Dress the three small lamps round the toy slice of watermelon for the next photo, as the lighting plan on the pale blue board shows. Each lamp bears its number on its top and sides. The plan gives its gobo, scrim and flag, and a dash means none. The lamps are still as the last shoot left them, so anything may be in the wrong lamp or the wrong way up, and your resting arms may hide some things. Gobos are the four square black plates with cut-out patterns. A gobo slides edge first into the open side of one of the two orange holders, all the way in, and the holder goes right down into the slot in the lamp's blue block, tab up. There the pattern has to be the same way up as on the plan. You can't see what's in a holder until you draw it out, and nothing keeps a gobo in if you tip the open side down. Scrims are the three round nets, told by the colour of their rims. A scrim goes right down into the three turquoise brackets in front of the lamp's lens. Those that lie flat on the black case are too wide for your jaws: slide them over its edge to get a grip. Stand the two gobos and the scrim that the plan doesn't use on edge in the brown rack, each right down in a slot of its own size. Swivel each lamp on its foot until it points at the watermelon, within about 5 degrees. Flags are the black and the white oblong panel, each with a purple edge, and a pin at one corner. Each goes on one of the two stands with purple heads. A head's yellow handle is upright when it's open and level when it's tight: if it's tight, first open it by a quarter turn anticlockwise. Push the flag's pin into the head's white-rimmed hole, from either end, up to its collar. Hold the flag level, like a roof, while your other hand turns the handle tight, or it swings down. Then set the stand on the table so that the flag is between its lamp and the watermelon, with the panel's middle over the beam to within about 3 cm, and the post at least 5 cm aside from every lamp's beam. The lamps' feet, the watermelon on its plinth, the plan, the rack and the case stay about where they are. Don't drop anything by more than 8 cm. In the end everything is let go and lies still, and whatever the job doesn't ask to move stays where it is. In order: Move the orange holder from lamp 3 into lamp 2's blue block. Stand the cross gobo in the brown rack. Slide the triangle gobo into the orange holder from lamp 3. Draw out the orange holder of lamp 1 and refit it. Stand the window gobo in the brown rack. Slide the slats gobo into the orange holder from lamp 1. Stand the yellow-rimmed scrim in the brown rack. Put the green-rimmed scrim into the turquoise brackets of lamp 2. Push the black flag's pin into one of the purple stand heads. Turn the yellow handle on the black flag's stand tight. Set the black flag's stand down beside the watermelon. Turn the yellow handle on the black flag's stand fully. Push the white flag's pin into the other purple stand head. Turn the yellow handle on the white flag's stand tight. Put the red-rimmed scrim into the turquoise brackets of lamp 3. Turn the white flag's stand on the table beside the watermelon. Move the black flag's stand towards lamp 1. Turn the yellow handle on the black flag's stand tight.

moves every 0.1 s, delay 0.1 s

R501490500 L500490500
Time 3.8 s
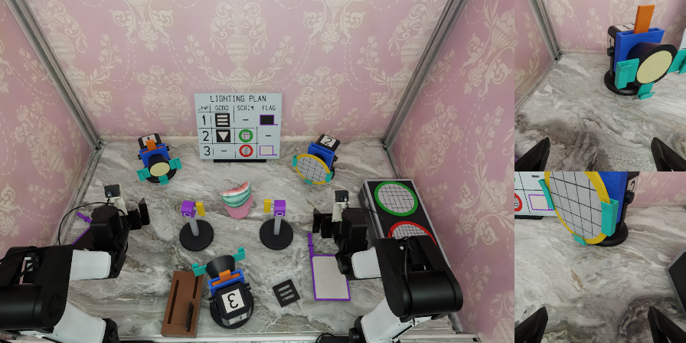C551 R559702382493544590600500507094 L405693383482534592598503519093

R501481500 L499479499
R502460498499500499500 L501457497497502501500
R502442499499499499500 L503437497496504502500
R504434495494497497500 L507433491490508502500
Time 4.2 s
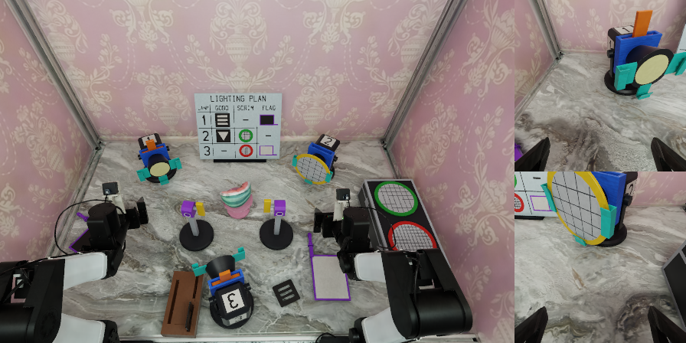C551 R560695381493544589600500507094 L405686382482535592598503518093

R506440487488496496500 L510448481481511503500
R508454474480494495500 L513473470472514504500
R507464464475493494500 L516487463467516503500
R505468455472491495500 L518493455467517502500
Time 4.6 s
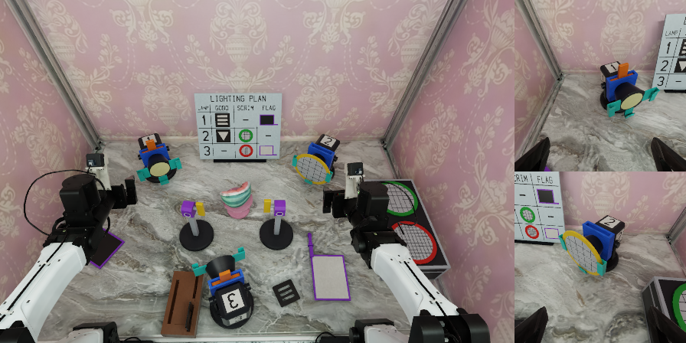C551 R562670381493546589599497510094 L407661380489540591599506509093

R503469449472490496500 L520490450468518501500
R500470442473489498500 L522486443471519499500
R497472437474489499500 L523483438473519498500
R494483445479490500500 L520489446478516498500
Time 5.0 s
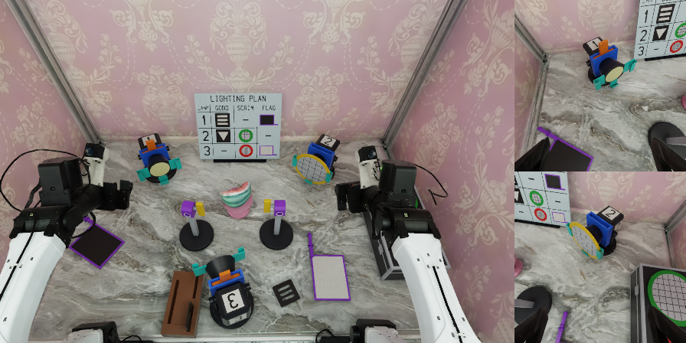C551 R565655370489563577598496517094 L412654369501563578599507492093

R494493457484492500500 L516497457483512498500
R494502468488494501500 L512503468487509498500
R496500477492496501500 L509501476491506498500
R497493483496497501500 L507495482495505499500
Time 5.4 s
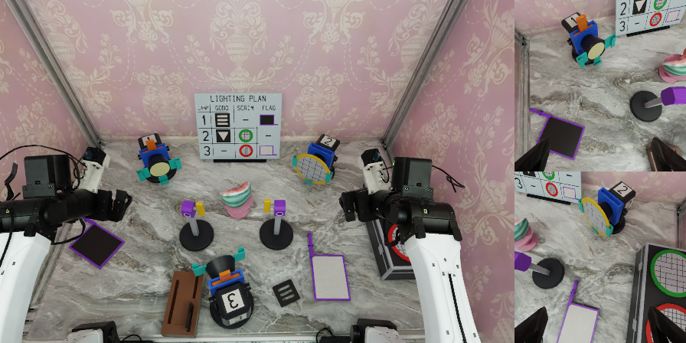C551 R564652359485574565597499524094 L416652358510574566598503482093

R497488487498497501500 L506491485497505499500
R497486488 L506490487498505499500
R497487490 L505490488499504499500
R498490492 L504492491499503499500
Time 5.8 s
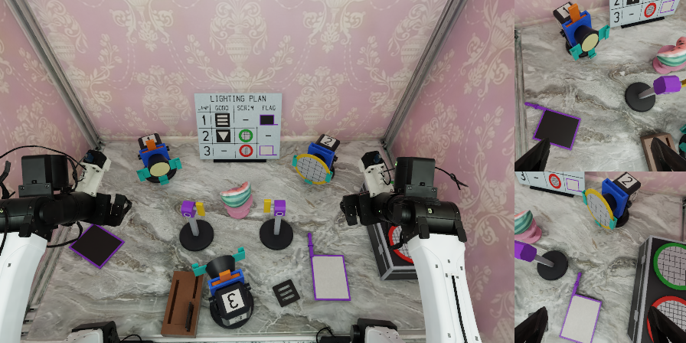C551 R564651356484577562597500525094 L417651355513577563598501479093

R498491493 L503494493
R498490495 L503493495
R498489496 L502493497
R498489496 L502493497502502500500
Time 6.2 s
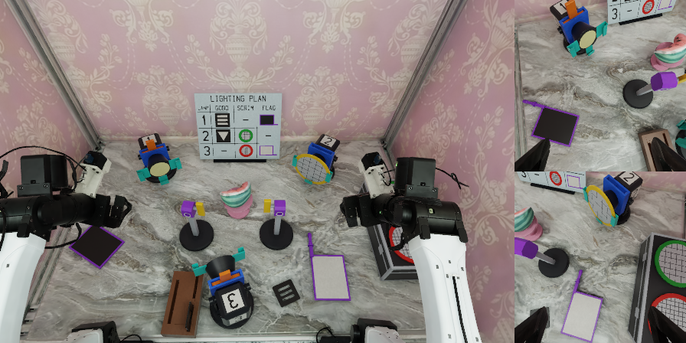C551 R564652355484577561597500525094 L417651353513578561598500478093

R498489497 L502493498502502500500
R499491497 L502494498
R499496498 L502495498
L501496498
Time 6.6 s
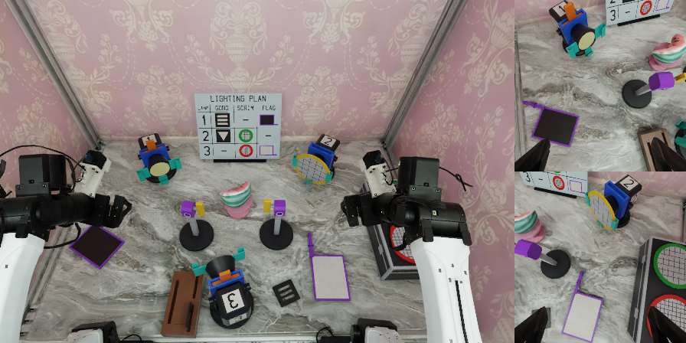C551 R563649355483576563597500526094 L418650353514577562597501477093

hold
hold
hold
hold
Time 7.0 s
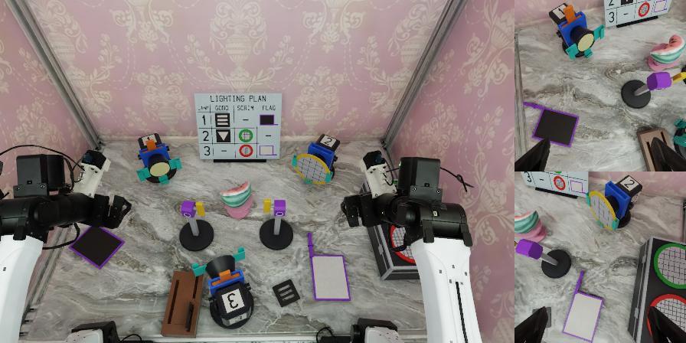C551 R563649354483576563596500526094 L418649353515577562597501476093

L507506500499504500500
L514510499498509500500
L526519495497515501500
L535527492495520501500
L529525493496516501500
L528523492497516502484
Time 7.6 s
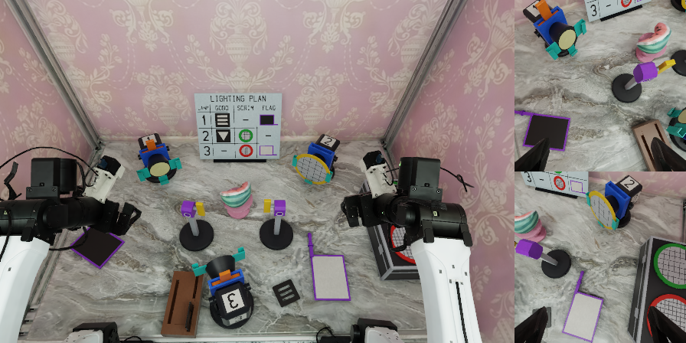C551 R563649354483576563596500526094 L425654350523579557593500463093

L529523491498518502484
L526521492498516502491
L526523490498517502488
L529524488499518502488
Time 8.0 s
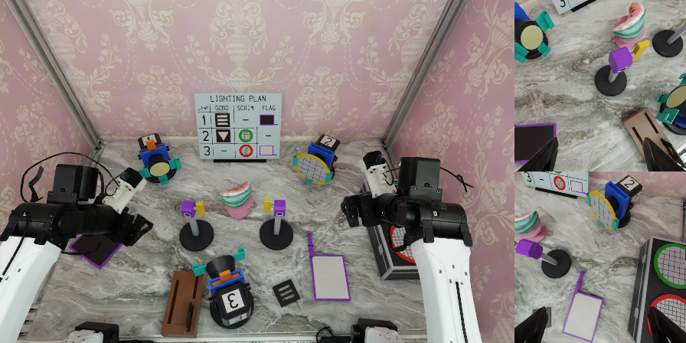C551 R563649354483576563596500526094 L434659347530581550585500448075

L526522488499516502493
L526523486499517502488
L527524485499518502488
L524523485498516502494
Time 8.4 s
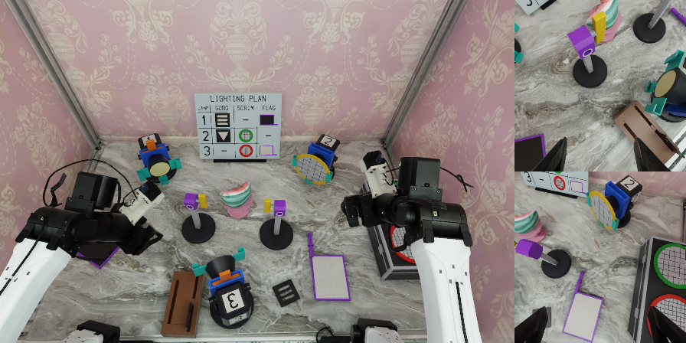C551 R563649354483576563596500526094 L442665342536583542574501433058

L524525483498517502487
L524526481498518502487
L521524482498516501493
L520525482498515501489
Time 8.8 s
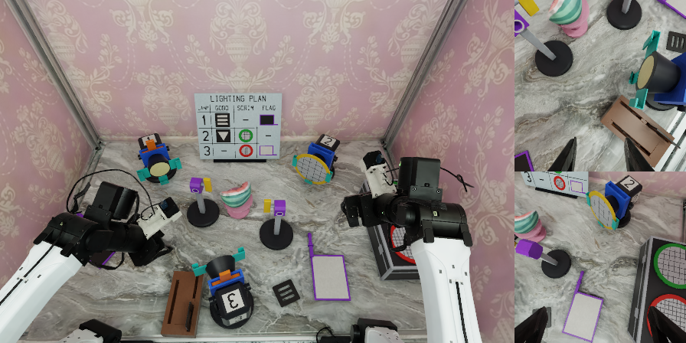C551 R563649354483576563596500526094 L449672336541585532561501421043

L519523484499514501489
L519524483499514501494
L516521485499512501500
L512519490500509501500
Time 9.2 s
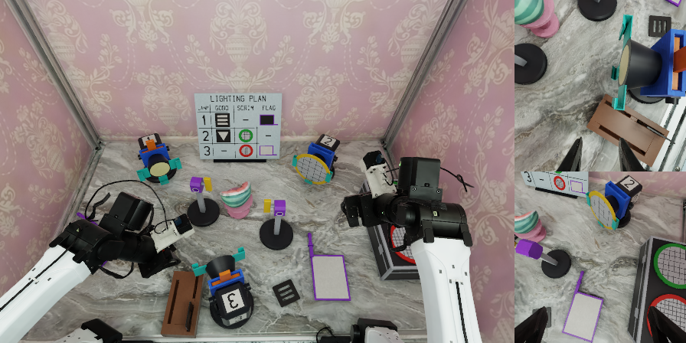C551 R563649354483576563596500526094 L455678331544586524548500413033

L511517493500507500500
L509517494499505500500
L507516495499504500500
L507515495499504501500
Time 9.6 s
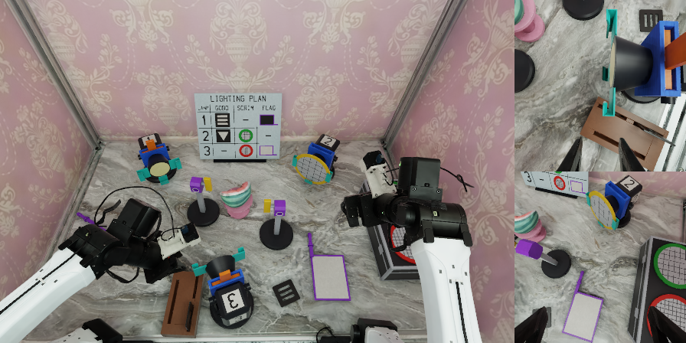C551 R563649354483576563596500526094 L458681329546586522542501409033

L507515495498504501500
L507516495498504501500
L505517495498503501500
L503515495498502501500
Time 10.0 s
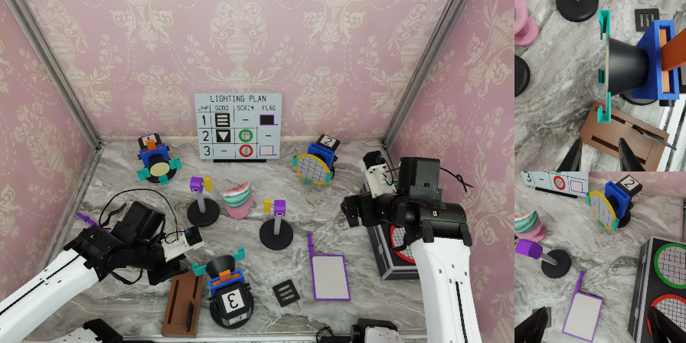C551 R563649354483576563596500526094 L459683328546586521539501408033

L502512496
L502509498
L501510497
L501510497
